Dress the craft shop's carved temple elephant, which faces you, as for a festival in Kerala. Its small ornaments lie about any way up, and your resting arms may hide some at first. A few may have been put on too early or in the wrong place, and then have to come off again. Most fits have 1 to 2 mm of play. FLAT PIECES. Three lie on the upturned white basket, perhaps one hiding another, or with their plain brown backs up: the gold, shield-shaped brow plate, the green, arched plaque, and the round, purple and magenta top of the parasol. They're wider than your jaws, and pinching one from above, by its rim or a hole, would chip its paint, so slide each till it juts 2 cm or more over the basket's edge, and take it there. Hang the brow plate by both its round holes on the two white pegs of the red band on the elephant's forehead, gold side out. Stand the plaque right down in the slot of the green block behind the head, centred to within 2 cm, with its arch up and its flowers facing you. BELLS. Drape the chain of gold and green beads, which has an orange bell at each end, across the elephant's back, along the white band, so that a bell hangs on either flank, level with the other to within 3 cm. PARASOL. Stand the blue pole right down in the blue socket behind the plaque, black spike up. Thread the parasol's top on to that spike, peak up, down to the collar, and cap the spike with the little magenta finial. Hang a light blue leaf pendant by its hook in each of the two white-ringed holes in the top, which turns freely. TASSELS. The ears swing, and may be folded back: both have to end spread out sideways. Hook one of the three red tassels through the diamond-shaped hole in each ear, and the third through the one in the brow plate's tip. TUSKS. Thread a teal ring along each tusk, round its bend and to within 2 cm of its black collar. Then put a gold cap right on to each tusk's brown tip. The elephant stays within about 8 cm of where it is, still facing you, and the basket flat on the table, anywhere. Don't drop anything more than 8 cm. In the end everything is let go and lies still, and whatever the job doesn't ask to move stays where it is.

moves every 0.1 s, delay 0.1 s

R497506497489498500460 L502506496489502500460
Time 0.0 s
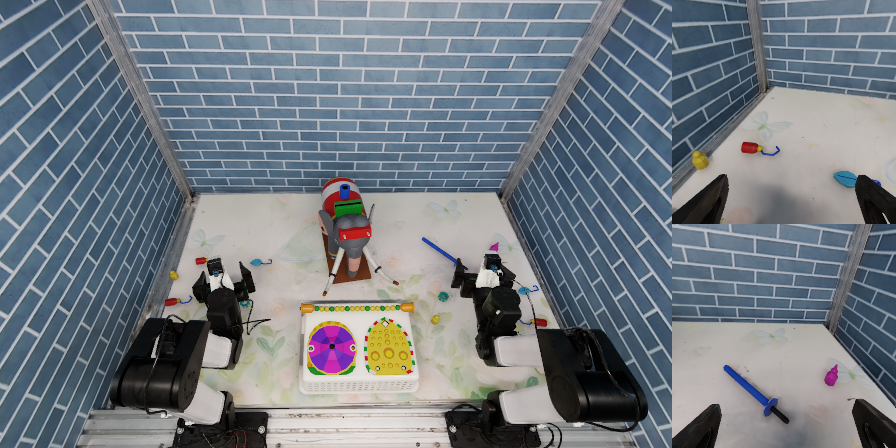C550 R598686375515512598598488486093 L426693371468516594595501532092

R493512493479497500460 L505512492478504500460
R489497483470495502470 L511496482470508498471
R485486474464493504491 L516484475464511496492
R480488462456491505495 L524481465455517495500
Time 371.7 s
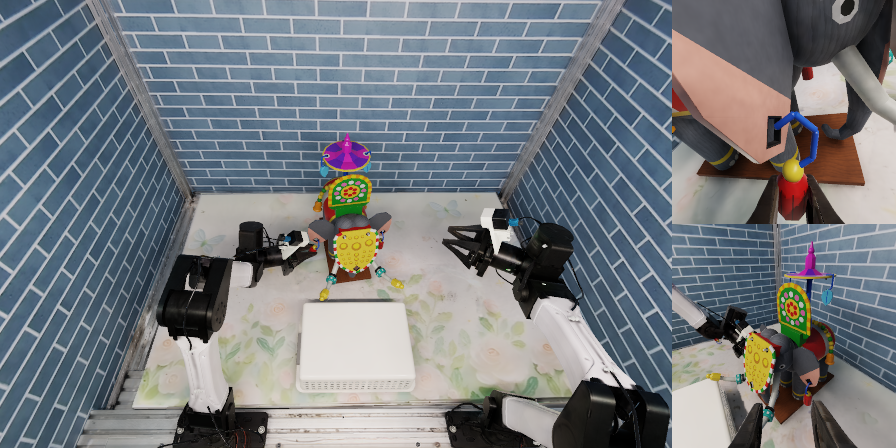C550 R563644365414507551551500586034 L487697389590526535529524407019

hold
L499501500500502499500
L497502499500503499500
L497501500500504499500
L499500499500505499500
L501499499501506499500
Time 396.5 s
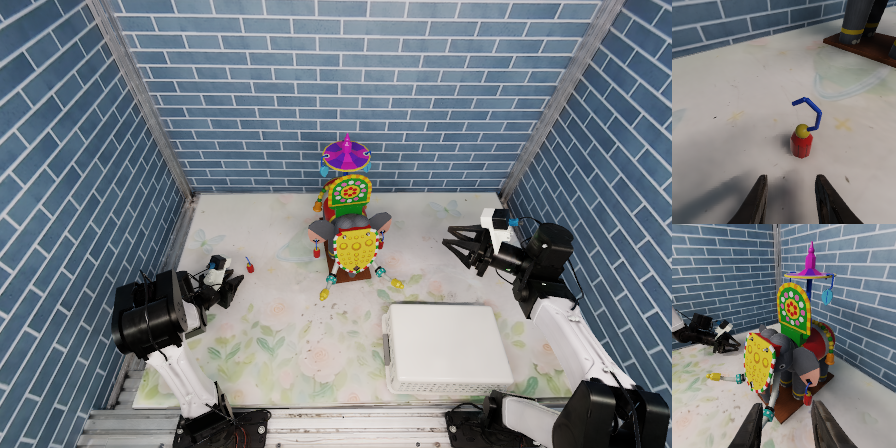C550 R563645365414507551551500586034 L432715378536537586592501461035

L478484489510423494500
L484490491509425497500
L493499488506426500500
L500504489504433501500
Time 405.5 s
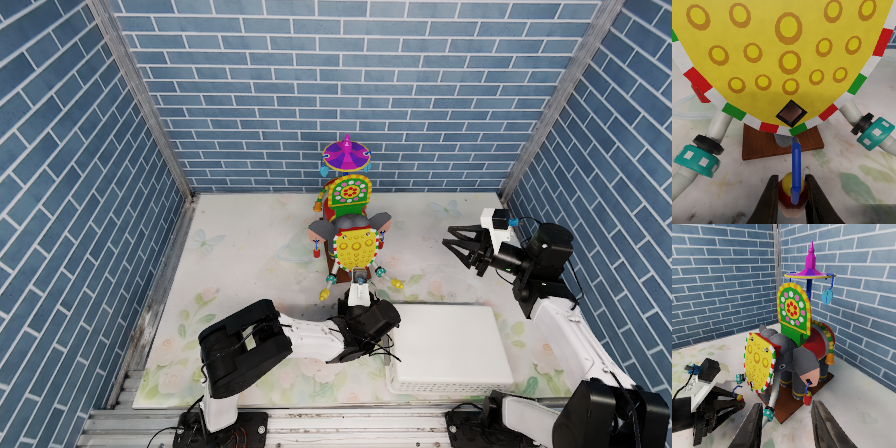C550 R563645365414507551551500586034 L516698361502537593600498499019

hold
L505497507500502499504
L510495514500504498500
L508495517500503498500
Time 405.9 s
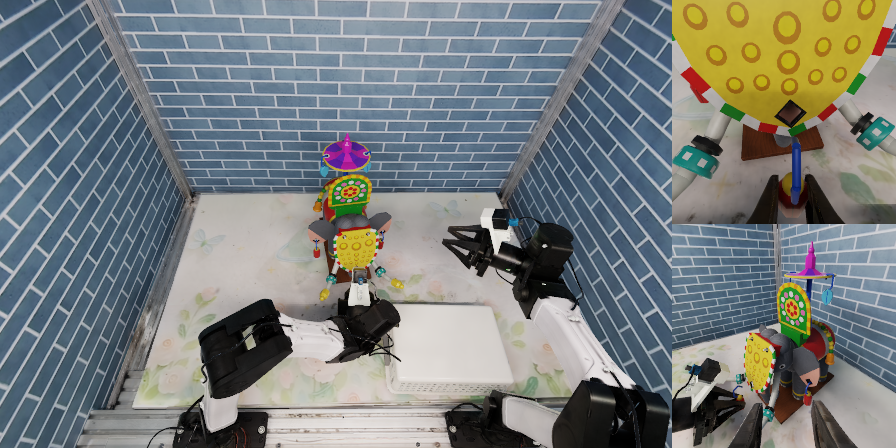C550 R563645365414507551551500586034 L517699363503538593600499497019

L508494517501502497490
L507493513501501497490
L506494511501501497504
L502498506501500499500
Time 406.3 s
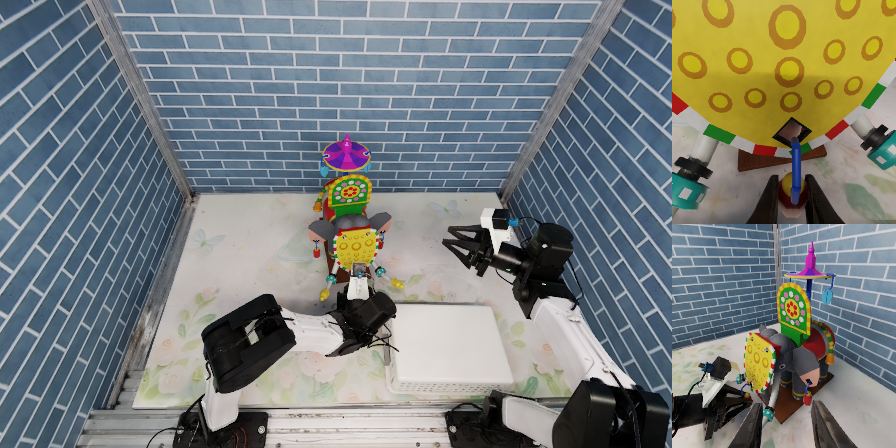C550 R563645365414507551551500586034 L516700366504538592600499497019

L499501502500500500500
L500500500500500500490
hold
L500500500500500500504
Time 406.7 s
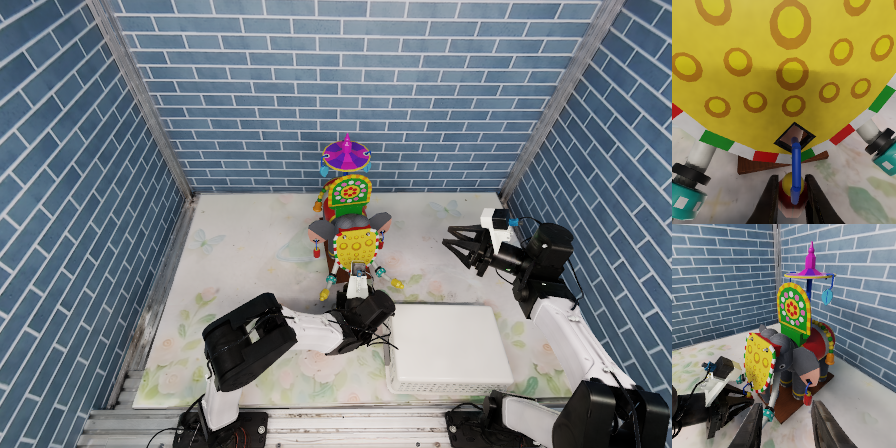C550 R563645365414507551551500586034 L516700367503538592600499497019

hold
L498499502500498499500
L496498504501495499490
L497498505501495499490
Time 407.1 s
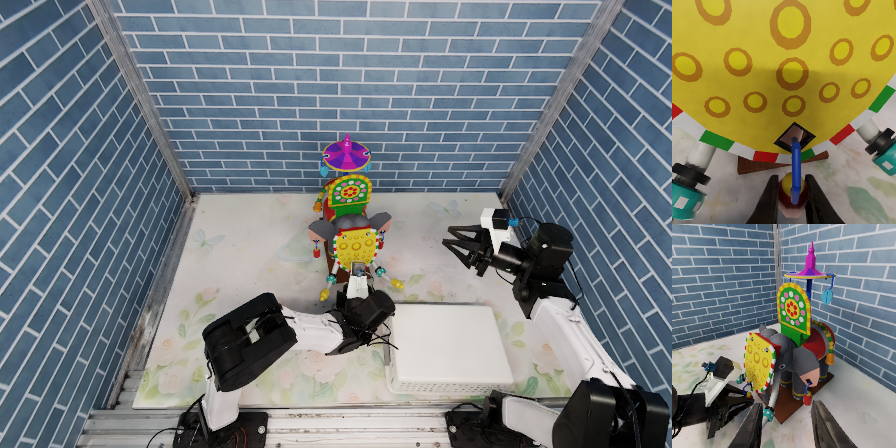C550 R563645365414507551551500586034 L516700367503538592600499497019

L497498505501495499504
L499496506502495498500
L500495506502495498500
L502495507502497498490
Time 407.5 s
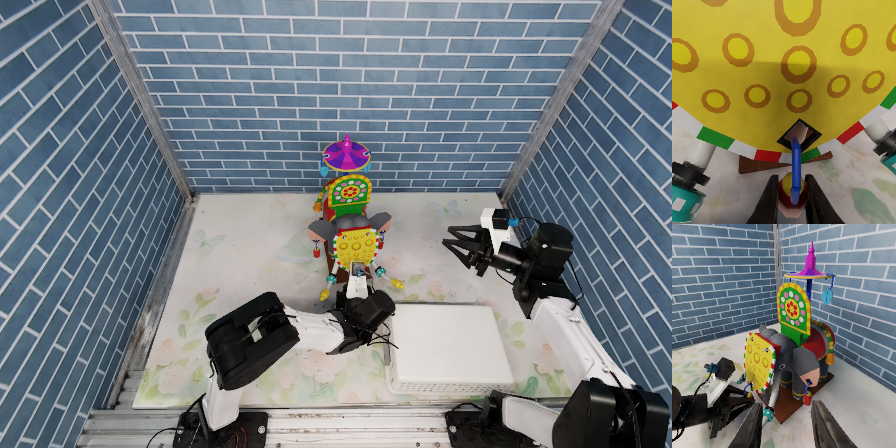C550 R563645365414507551551500586034 L516702368502539592600500499019

L504495508501499498490
L505494507501500498504
L505495508501500497500
L506495508502500497500
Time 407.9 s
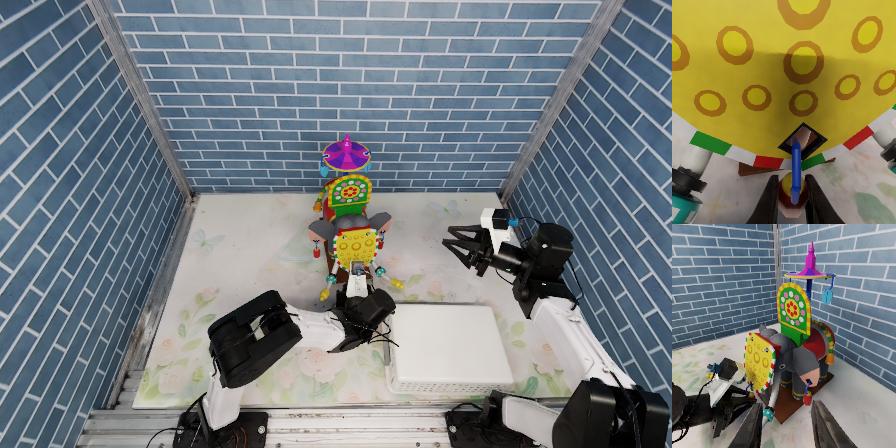C550 R563645365414507551551500586034 L516702369501539592600500499019

L505498506501500498490
L504499504
L502500502500500499504
L501503501
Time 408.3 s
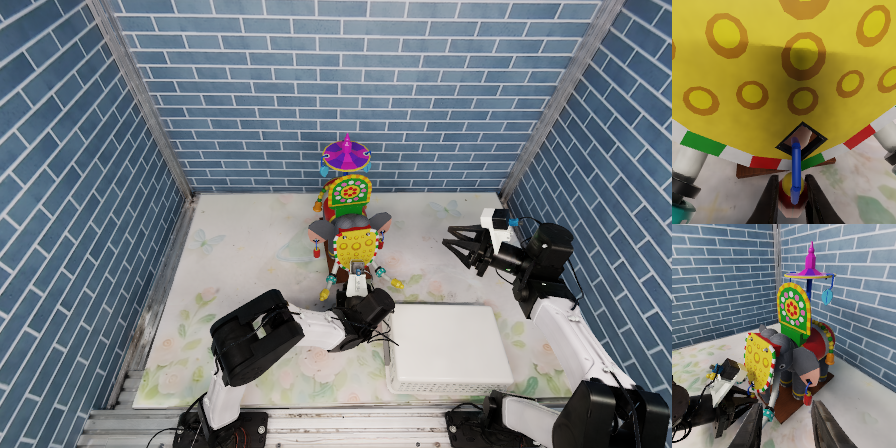C550 R563645365414507551551500586034 L516703369501539592600499499019

L500503501
L501501502500500500490
L502498502
L501498502500500500504
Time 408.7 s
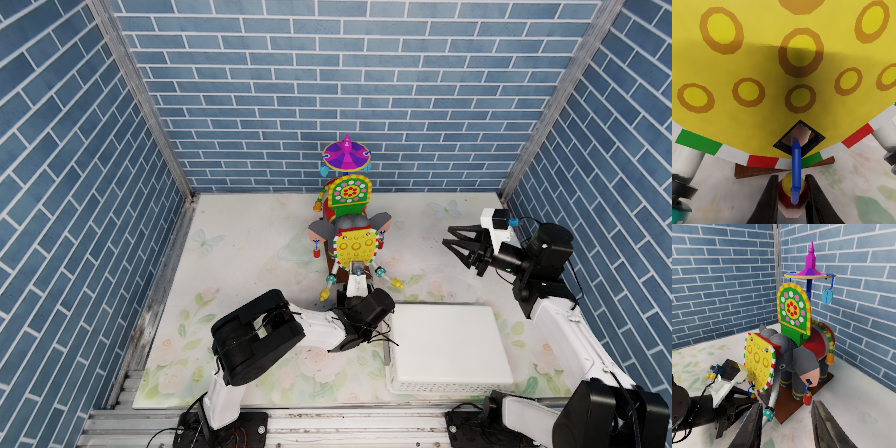C550 R563645365414507551551500586034 L516703370501538592600499499019

L501499502
L501499501
L501498501500500499490
L501498501
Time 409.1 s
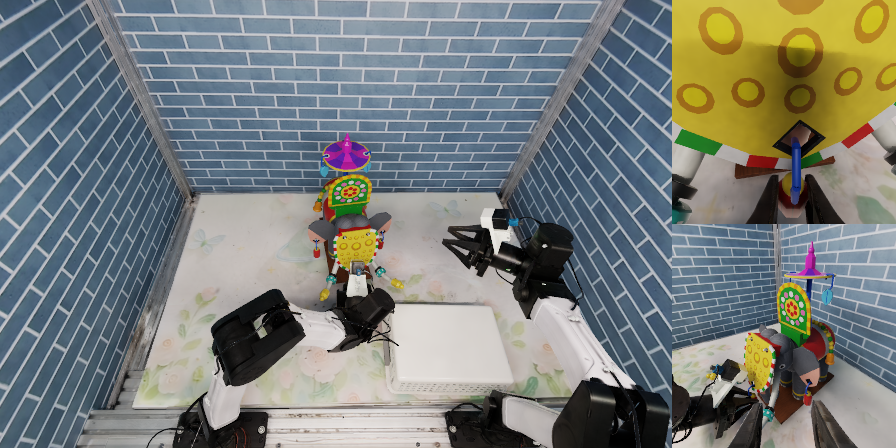C550 R563645365414507551551500586034 L516703370501539592600499499019

L501498502500500499504
L501498501
L501498501
L501498501501500500490
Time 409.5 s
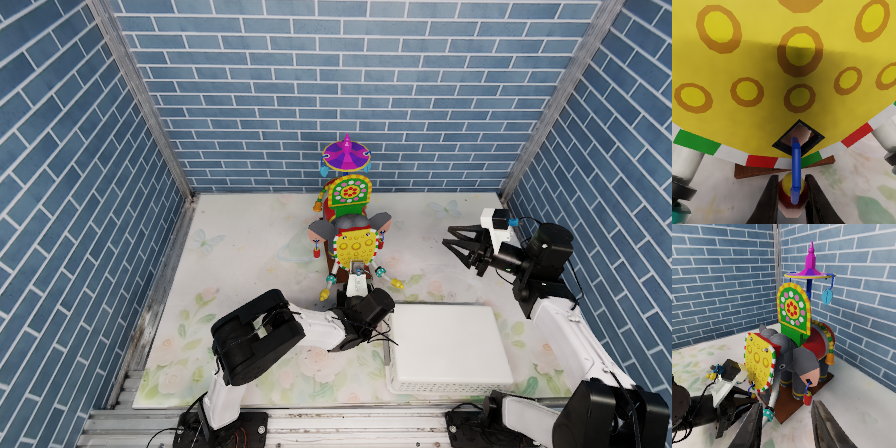C550 R563645365414507551551500586034 L516703370501539592600499499019

L501498501
L501498501501500500504
L501498501
L501498501
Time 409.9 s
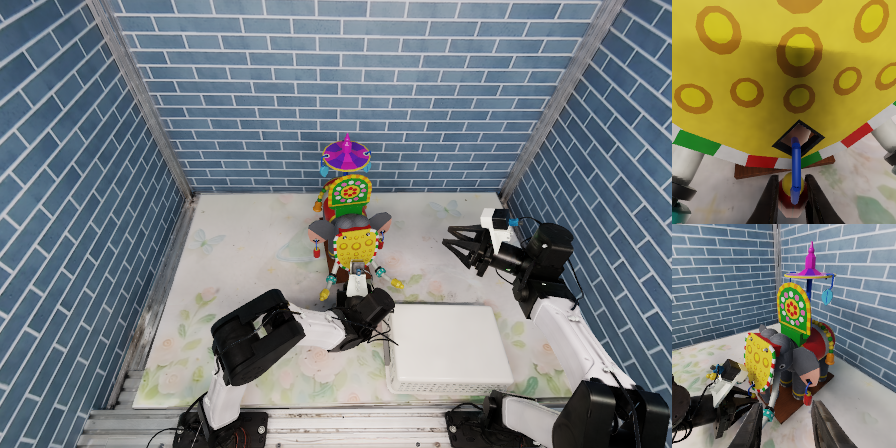C550 R563645365414507551551500586034 L516703370501539592600499499019

L501499501500500499490
hold
L501499501500499500504
hold
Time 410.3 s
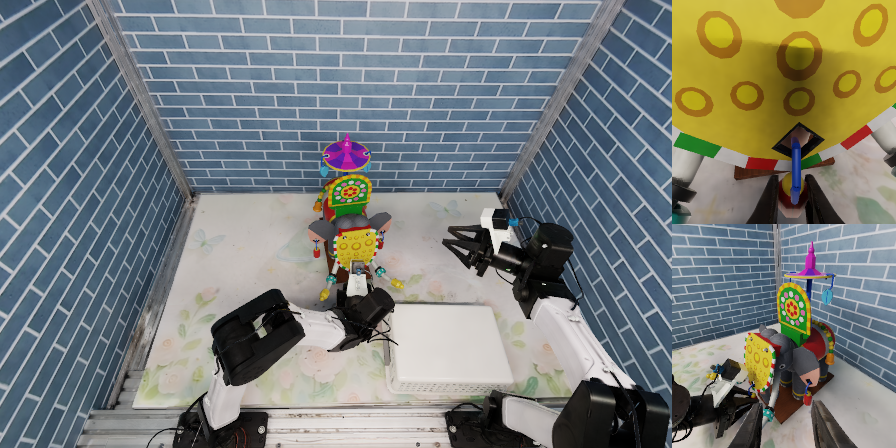C550 R563645365414507551551500586034 L516703370502538592600499499019

hold
L498502499500500500490
L498503498
L498503498500500501504
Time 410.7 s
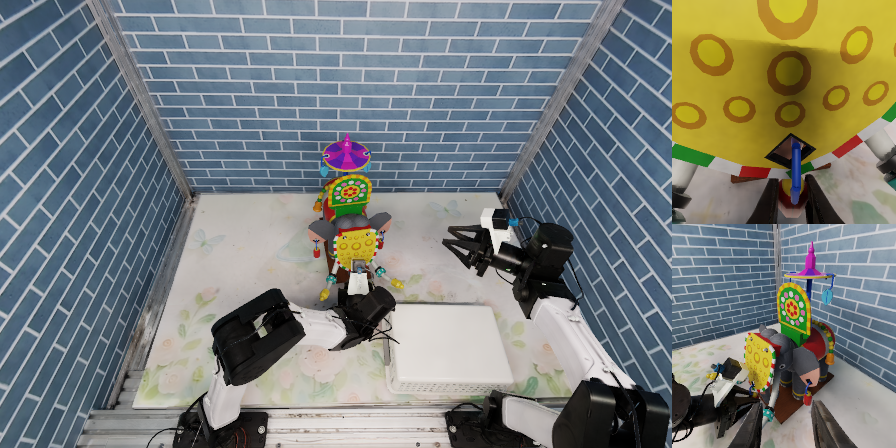C550 R563645365414507551551500586034 L517702370502538593600498499019

L499502501499499500500
L499500503499498499500
L500499504499497498500
L499499503499498499490
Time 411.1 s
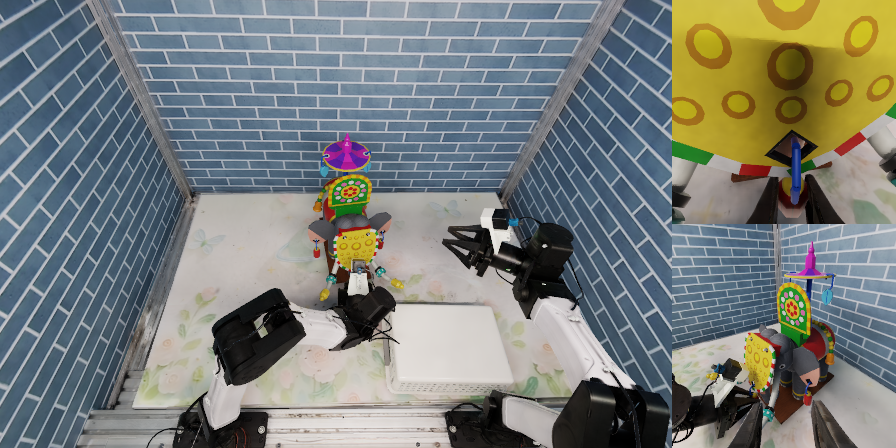C550 R563645365414507551551500586034 L517703371501539592600498500019

L497501501499499501490
L497501500500499501504
L497501500
L497501501
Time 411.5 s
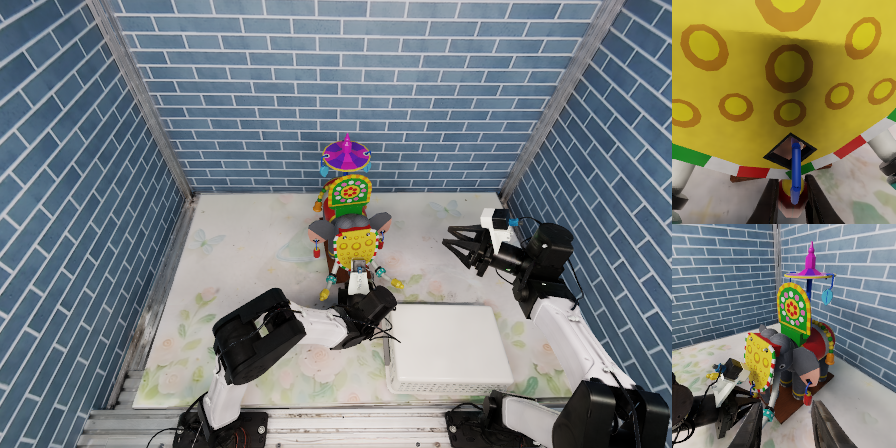C550 R563645365414507551551500586034 L517703371501539592600498500019

L497500501
L497501500500499501490
L497501500
L497501500500499501504
L497501500
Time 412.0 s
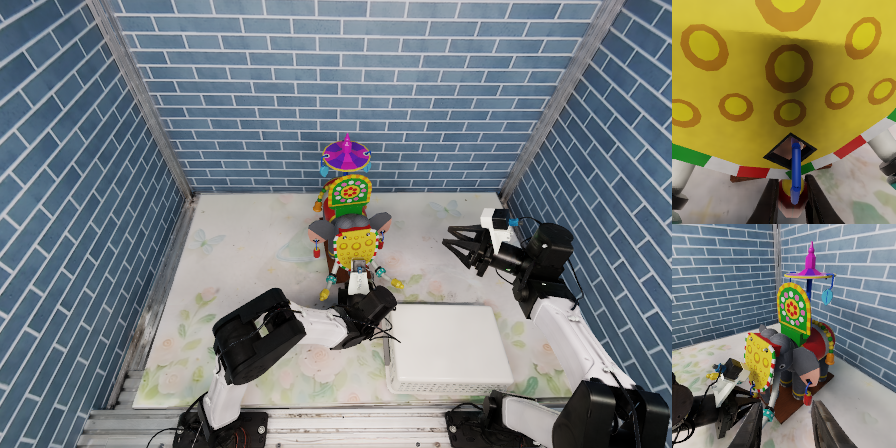C550 R563645365414507551551500586034 L517703371501539592600498500019

L497500500
L497500501
L497500500500500501490
L498500500
L498500500500500500504
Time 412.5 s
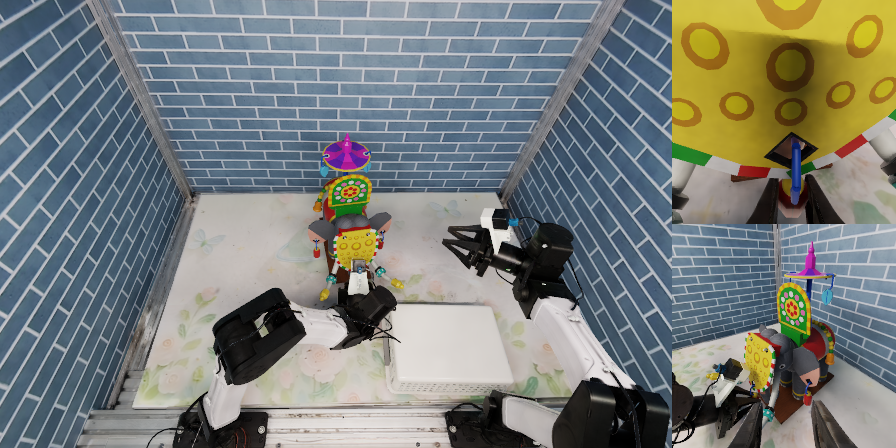C550 R563645365414507551551500586034 L517703371501539592600498500019

L498500500
L498500500
hold
L500499501500500500490
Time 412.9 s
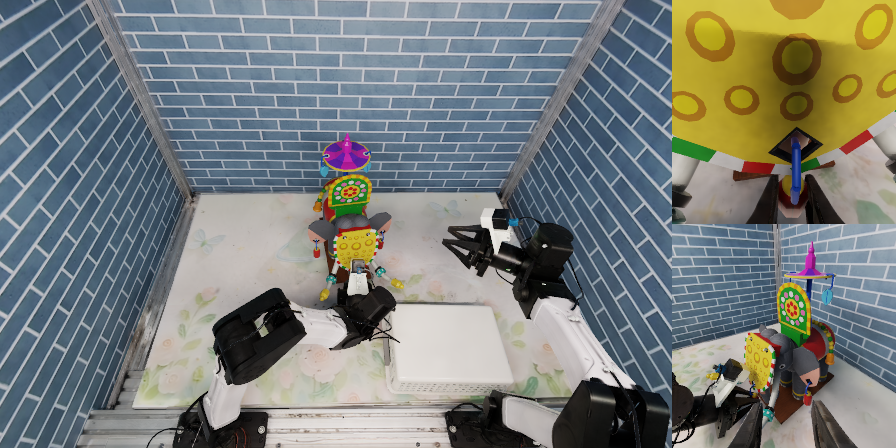C550 R563645365414507551551500586034 L516703370500539592600499500019

hold
L500498501500500499504
L500498501
hold
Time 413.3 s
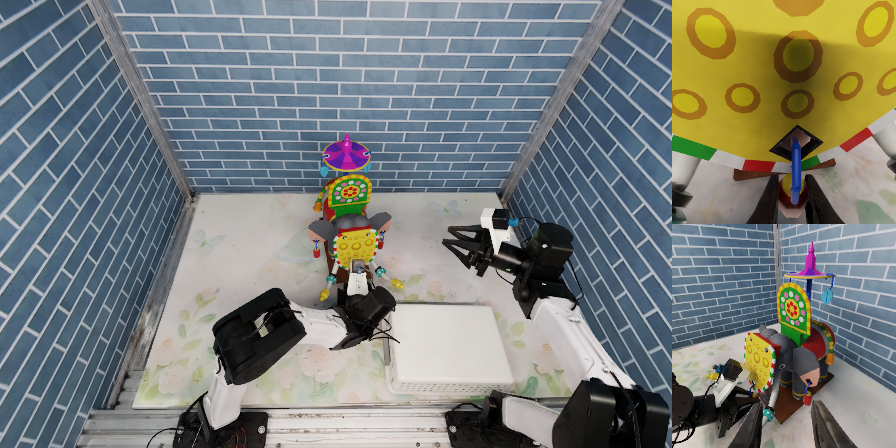C550 R563645365414507551551500586034 L516703370500539592600499500019

hold
L501498501500500499490
hold
L501498501500500500504
L501498500500500500516
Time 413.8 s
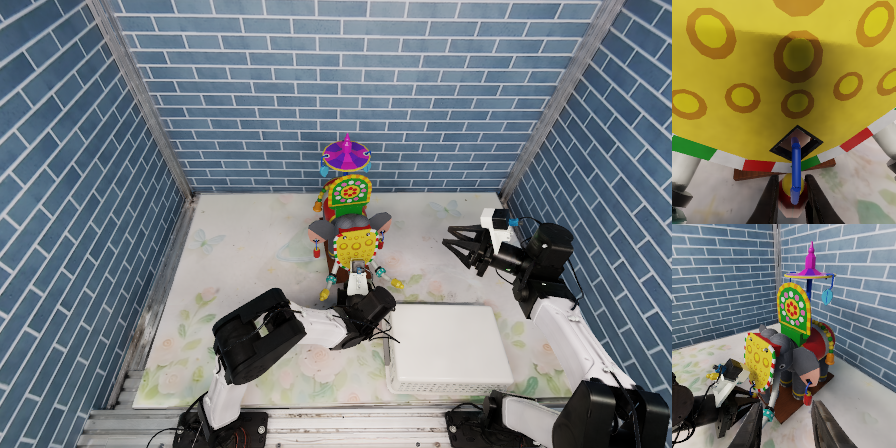C550 R563645365414507551551500586034 L516703370500539592600499500019

L501498500500500500516
L502498499500500499511
L506497496
L504493483501501500500
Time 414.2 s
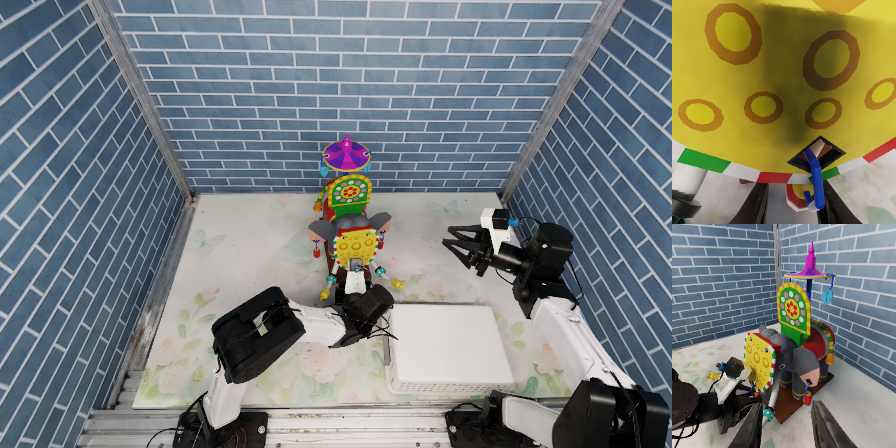C550 R563645365414507551551500586034 L514704372498540592600500502034

L500490472501499501500
L499487459500500501500
L497488452498501502500
L498491453488510503500
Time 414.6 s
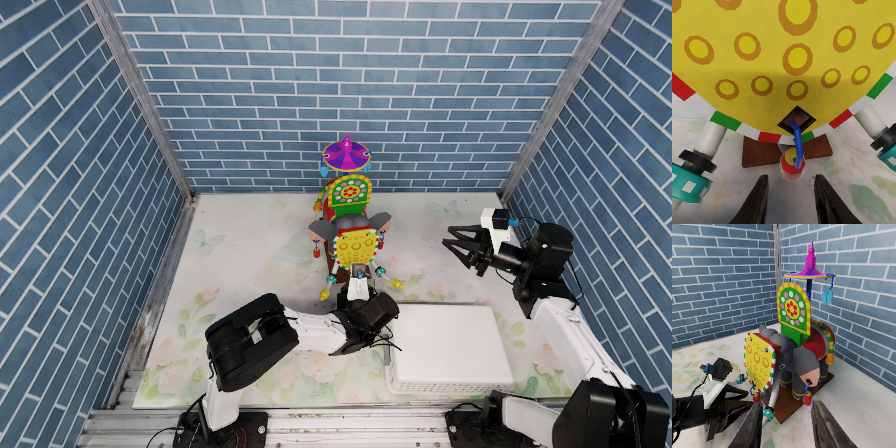C550 R563645365414507551551500586034 L516699362500539592600499500034

L499493456480518503500
L495475466472531499500
L491460474468541495500
L480450478473548491500
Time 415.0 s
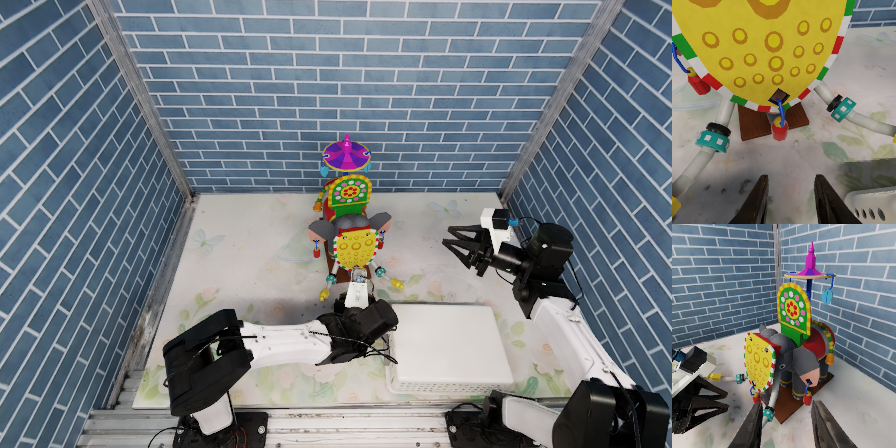C550 R563645365414507551551500586034 L514687353521554581598492480034

L477450476479553487500
L476449477495555484500
L475447481508554482500
L469449484523549483500
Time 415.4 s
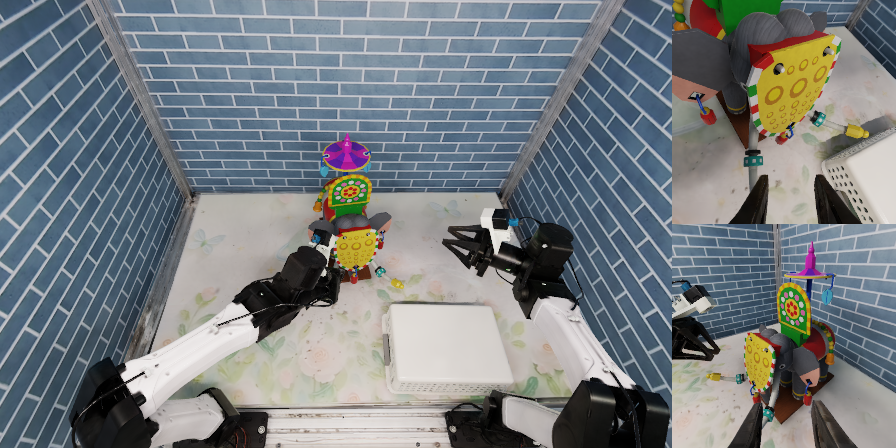C550 R563645365414507551551500586034 L498665355557552563582472450034

L465449487533544484500
L461459493538539487500
L457462499541534489500
L460465502538529493500
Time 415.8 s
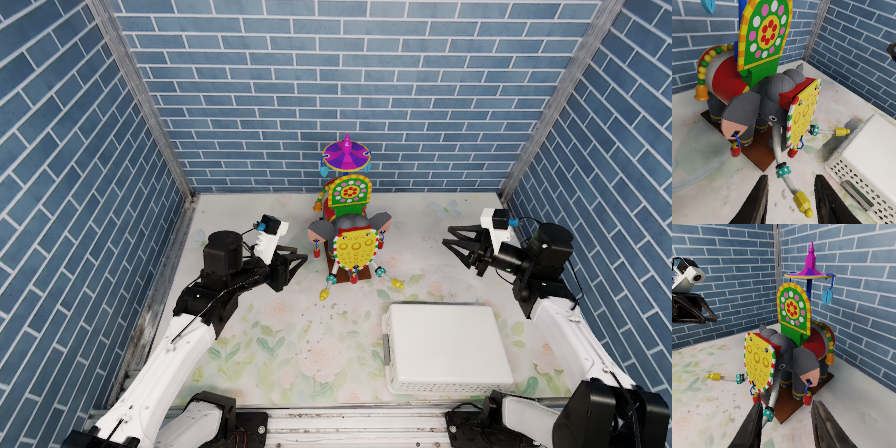C550 R563645365414507551551500586034 L477654359576527559565479427034

L463467502534525495500
L474473500526521497500
L479478500520517498500
L488483499514514500500
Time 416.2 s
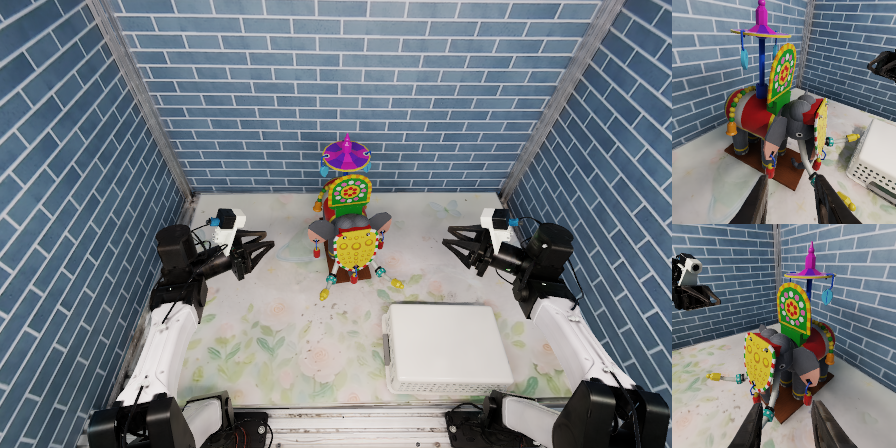C550 R563645365414507551551500586034 L462649364583510555556491417034

L491486500511510500500
L497490498508508501500
L501494496507507501500
L503494496506506501500
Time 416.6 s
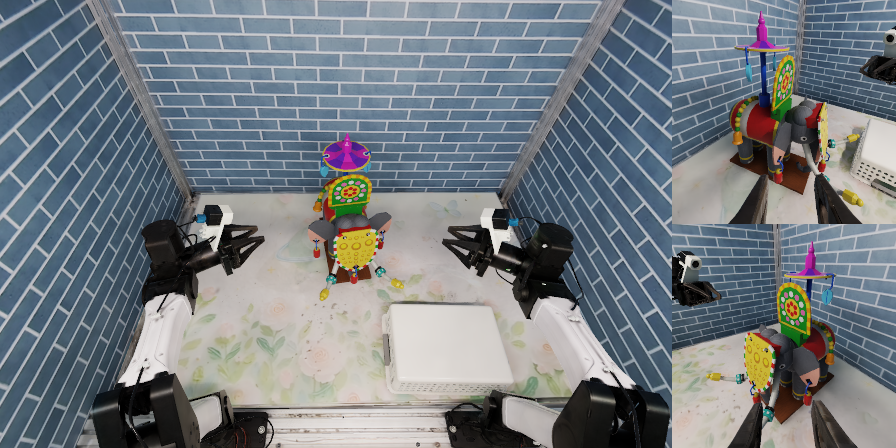C550 R563645365414507551551500586034 L459647365585507552552495415034

L503495497505506501500
L503495497505505501500
L503496497504505501500
L502497498504504500500
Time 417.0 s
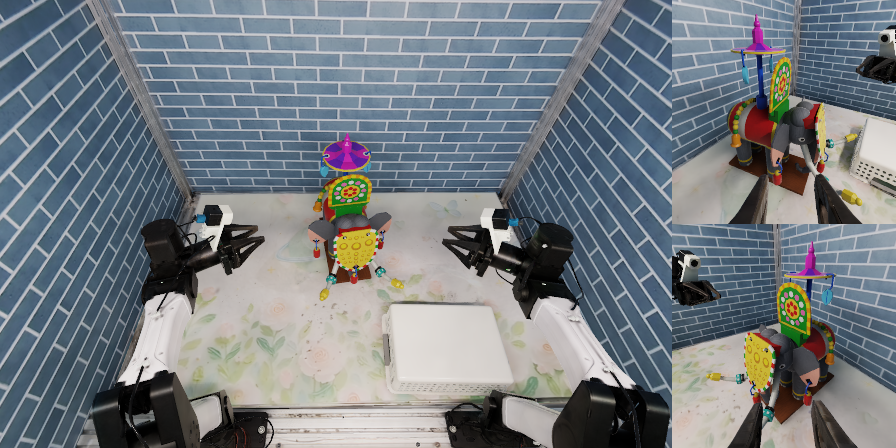C550 R563645365414507551551500586034 L460646365586506550550497414034

L501497499503503500500
hold
hold
hold
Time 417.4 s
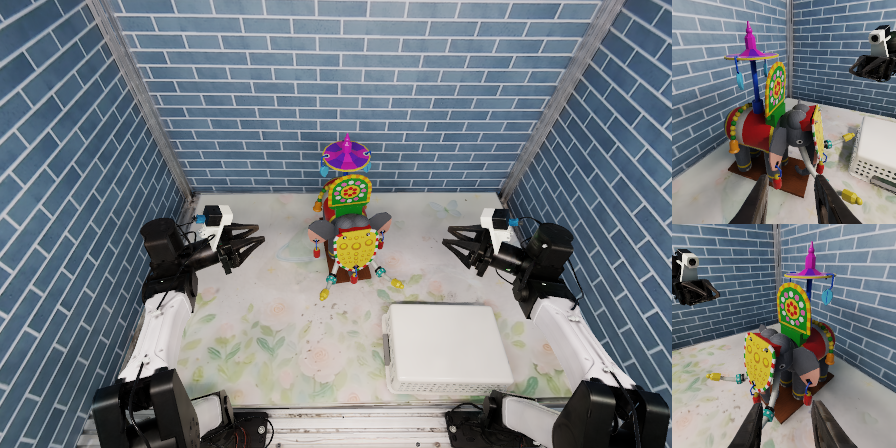C550 R563645365414507551551500586034 L460645364588505548548501412034

hold
hold
hold
hold
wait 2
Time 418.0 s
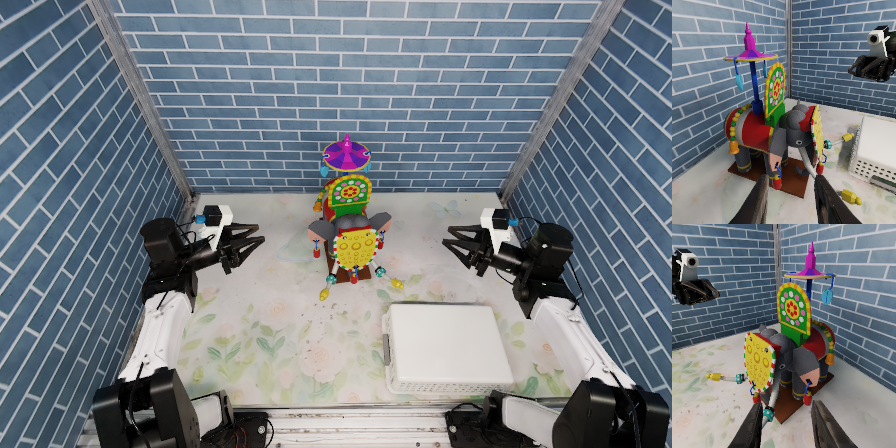C550 R563645365414507551551500586034 L460645364588505548548500412034

hold
hold
hold
hold
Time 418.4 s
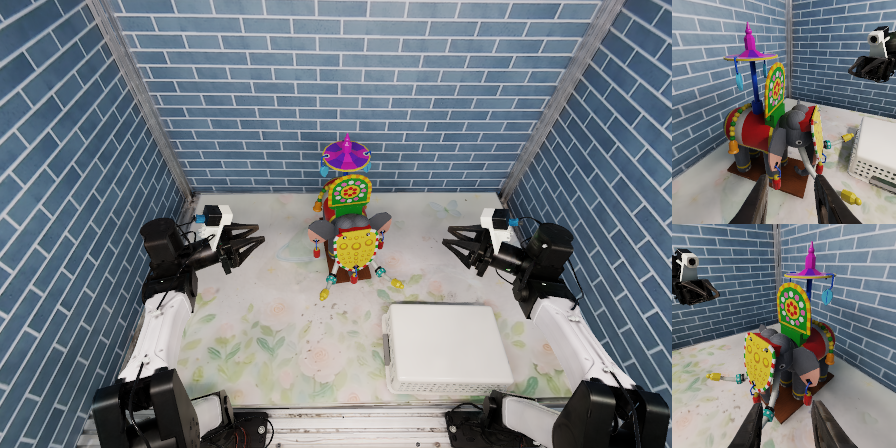C550 R563645365414507551551500586034 L460645364588505548548500412034

hold
hold
hold
hold
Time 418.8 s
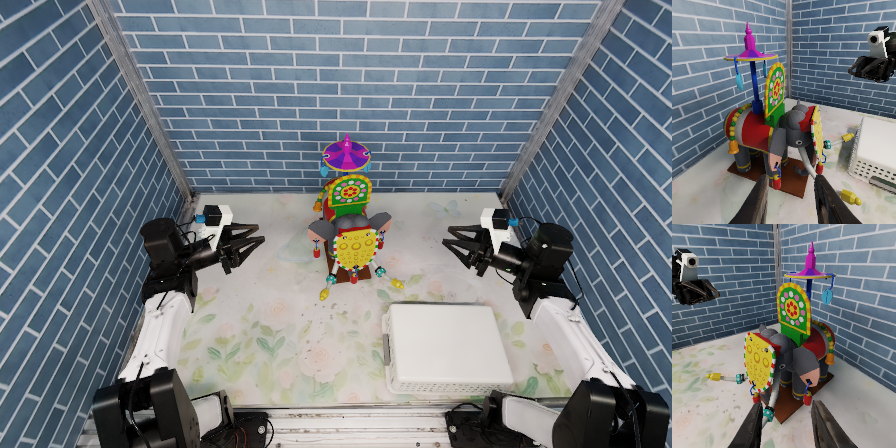C550 R563645365414507551551500586034 L460645364588505548548500412034

done
